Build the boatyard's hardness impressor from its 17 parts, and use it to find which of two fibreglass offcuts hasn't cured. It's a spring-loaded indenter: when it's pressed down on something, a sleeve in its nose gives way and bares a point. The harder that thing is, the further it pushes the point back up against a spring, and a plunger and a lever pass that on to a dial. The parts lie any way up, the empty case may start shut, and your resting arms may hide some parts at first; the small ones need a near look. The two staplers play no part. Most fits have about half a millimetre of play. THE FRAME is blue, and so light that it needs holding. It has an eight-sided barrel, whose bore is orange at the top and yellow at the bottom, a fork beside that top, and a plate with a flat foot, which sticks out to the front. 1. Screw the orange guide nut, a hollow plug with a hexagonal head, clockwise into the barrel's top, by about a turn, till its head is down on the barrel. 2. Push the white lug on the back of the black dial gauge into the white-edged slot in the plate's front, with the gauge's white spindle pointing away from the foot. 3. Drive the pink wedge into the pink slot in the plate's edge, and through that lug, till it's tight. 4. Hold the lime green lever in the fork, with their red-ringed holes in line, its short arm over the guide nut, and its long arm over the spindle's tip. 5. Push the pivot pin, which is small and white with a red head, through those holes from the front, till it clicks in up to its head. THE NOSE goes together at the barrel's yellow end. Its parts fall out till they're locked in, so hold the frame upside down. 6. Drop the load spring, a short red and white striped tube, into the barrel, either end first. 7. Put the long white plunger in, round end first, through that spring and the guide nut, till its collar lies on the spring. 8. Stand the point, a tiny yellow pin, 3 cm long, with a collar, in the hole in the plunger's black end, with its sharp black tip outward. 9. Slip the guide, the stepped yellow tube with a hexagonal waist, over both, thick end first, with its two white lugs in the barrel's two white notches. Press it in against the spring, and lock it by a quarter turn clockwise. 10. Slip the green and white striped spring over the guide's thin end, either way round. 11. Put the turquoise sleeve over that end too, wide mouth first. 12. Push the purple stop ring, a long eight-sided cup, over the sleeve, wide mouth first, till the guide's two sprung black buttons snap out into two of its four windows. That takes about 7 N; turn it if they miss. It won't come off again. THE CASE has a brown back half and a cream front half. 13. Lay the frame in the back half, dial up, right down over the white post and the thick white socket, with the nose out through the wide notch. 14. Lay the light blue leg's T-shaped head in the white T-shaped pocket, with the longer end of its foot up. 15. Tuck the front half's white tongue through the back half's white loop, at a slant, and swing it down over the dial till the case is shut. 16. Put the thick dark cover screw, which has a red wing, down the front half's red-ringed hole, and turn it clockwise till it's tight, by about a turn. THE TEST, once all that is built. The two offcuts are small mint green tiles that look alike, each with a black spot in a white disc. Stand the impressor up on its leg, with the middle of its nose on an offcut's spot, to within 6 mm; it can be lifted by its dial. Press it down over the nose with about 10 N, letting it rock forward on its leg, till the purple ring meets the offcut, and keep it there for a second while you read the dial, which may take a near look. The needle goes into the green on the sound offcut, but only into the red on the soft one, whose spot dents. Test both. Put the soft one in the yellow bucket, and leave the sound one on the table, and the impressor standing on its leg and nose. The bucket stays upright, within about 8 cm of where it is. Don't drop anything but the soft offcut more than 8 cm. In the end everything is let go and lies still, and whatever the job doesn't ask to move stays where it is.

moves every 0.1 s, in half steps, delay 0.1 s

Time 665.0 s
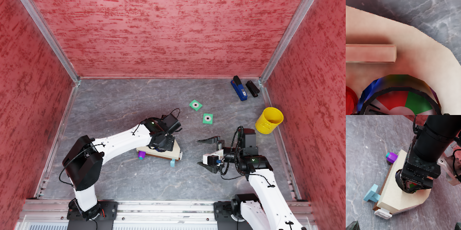C560 R528689316409535523499444583080 L490719338504597525598501482070

L501500498499500498460
L501500498499500498460
L499500498499500498460
hold
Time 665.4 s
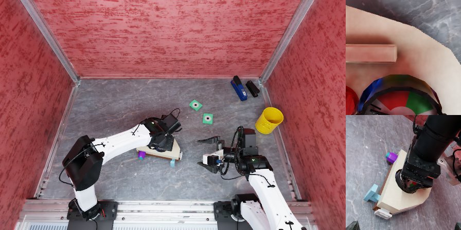C560 R528689316409535523499444583080 L490719338504597525598501482068

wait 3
L499484498
L500470500
R497496505484502501500 L507450494508506500490
R495492510468504503500 L511430487513510501490
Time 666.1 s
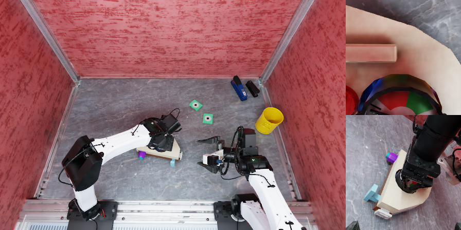C560 R528689316409535523500445583080 L490718338505597525598500481068

R494488514455506504500 L517422472525520501490
R492484517449506504500 L523414464535526500490
R491486513445506505500 L527412465547530497490
R491484511445506503500 L529414477553530495490
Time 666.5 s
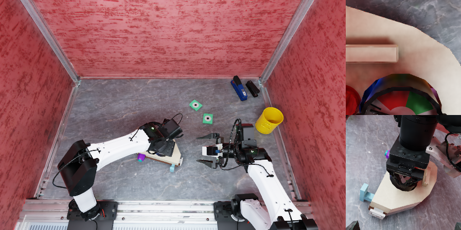C560 R528688319409538518503462592080 L491715330505596527596503472068

R491486507443508504500 L531416491560526493490
R491486507441508504500 L535414500564526490490
R491486507441508504500 L541410499566524485490
R490484507441508504500 L546404499568522483490
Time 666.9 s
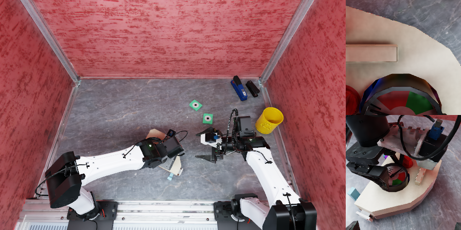C560 R527686323410541512507487599080 L493712321510591540589509455068

R489484505441508504500 L547400497569520478490
R489482505441508504500 L549396496568520476490
R489484505439508505500 L548396493569518472490
R489484505438508503500 L547394491568516470490
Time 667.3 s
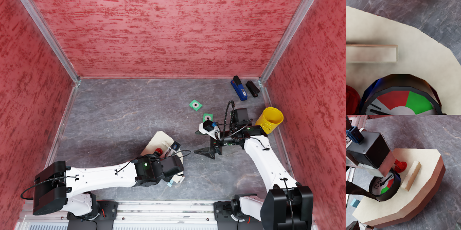C560 R526685326410543506512512598080 L497709313521581554580517443068

R489484505440508502500 L548392486567512466490
R490484503445506503500 L547390489563508465490
R491484498455506502500 L543392498557502465490
R491484498453506503500 L535396515545494466490
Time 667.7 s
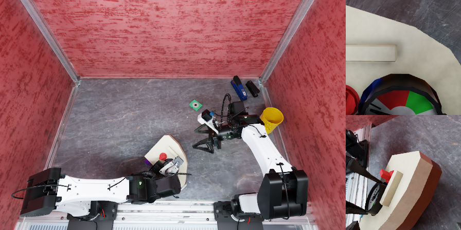C560 R525684329410544499517536592080 L501707305534569564572525435068

R490482501449508502500 L526402526535488469490
R490482507442508502500 L521404529529486471490
R490482507440508501500 L518408528527486471490
R485488500451506502500 L518410528525488472490
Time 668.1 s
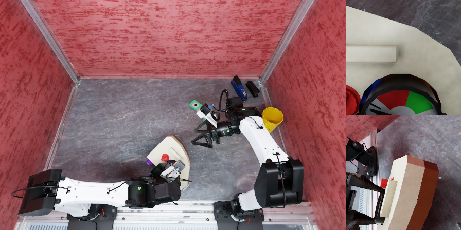C560 R524682331411544493521555581080 L503705304537564567571527435068

R481492493461506503500 L518412528525488472490
R478494490471504502500 L516418527524488474490
R477496494476504503500 L513434523519488480490
R479498498480504504500 L509454518515490487490
